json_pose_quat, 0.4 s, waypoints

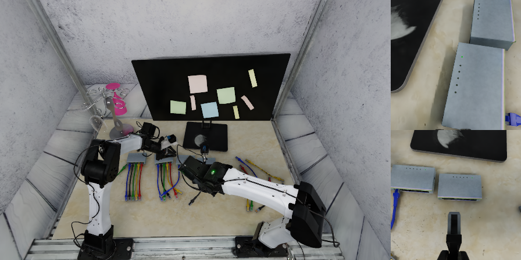R 256 -89 181, 68 -3 -73, -1 -100 4, 6. L 427 64 55, 8 -78 -62, -99 -12 2, 12. Camera -146 -47 877, 67 -1 -74, -1 -100 -1
{"right": {"position": [0.256, -0.089, 0.181], "rotation": [0.019, 0.929, 0.005, 0.368], "gripper": 0.006}, "left": {"position": [0.427, 0.064, 0.055], "rotation": [0.293, 0.677, -0.595, 0.319], "gripper": 0.012}}

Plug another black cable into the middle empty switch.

{"right": {"position": [0.242, 0.008, 0.162], "rotation": [0.020, 0.916, -0.029, 0.401], "gripper": 0.000}, "left": {"position": [0.427, 0.065, 0.055], "gripper": 0.011}}
